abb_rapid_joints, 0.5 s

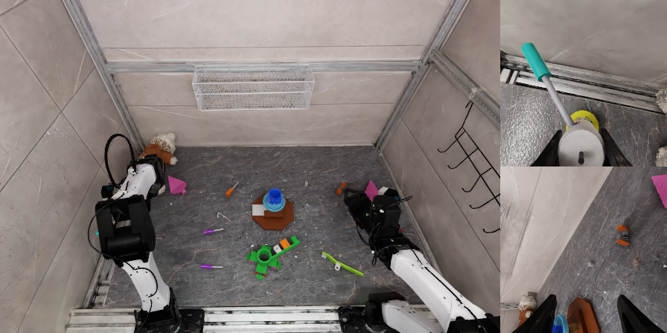R joints 5 57 26 5 1 60, 336 -283 176, 90 6 -42, -33 -52 -79, 61. L joints 11 109 84 -66 -42 -91, 325 482 127, -14 66 -74, 98 20 -1, 36. Camera -122 67 897, 64 -1 -77, -1 -100 0
T_ROB_R: MoveAbsJ [5.4,56.6,26.0,5.2,0.9,60.2], vmax, fine, tool0;
T_ROB_R: g_MoveTo 60.6;
T_ROB_L: MoveAbsJ [10.7,108.8,84.0,-66.0,-42.3,-91.4], vmax, fine, tool0;
T_ROB_L: g_MoveTo 35.7;

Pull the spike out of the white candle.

T_ROB_R: MoveAbsJ [13.6,58.7,26.6,10.5,6.9,67.7], vmax, fine, tool0;
T_ROB_R: g_MoveTo 56.4;
T_ROB_L: MoveAbsJ [10.7,107.7,87.0,-69.8,-42.2,-91.5], vmax, fine, tool0;
T_ROB_L: g_MoveTo 21.5;
